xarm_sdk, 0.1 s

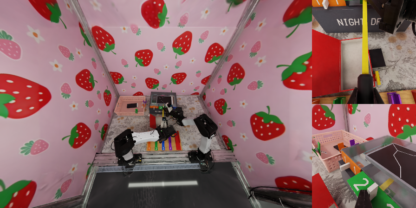R 428 -11 146, 68 72 -14, 73 -68 0, 0. L 241 11 121, 77 -6 -64, -10 -100 -1, 20. Camera -119 87 893, 63 -2 -77, -3 -100 0
right.set_servo_cartesian([428.4, -11.4, 146.1, 178.4, -82.1, 48.6])
right.set_gripper_position(0)
left.set_servo_cartesian([241.2, 10.6, 121.4, -178.7, -50.1, -6.5])
left.set_gripper_position(180)

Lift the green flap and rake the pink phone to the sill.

right.set_servo_cartesian([428.3, -12.6, 142.3, 180.7, -81.3, 45.9])
left.set_servo_cartesian([270.8, -1.3, 125.9, -180.8, -53.3, -4.4])
left.set_gripper_position(0)
